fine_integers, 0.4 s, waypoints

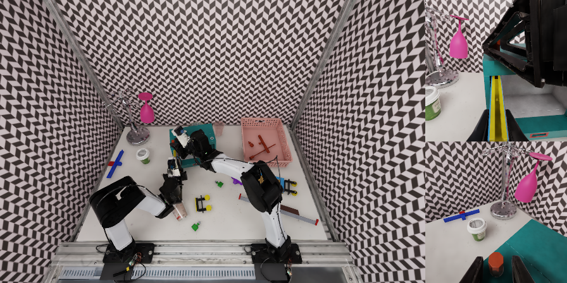R 423 138 216, 50 83 -22, 86 -52 0, 32. L 357 134 152, 99 13 1, 13 -99 0, 14. Camera -119 -55 878, 64 1 -77, 0 -100 -1
42286,13783,21592,-18048,-10143,-14336,3213,35692,13399,15178,-21434,-1378,-21579,1371

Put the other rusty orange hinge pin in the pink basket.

42369,14080,22071,-18135,-10104,-14312,2369,35672,13400,15173,-21433,-1381,-21577,0
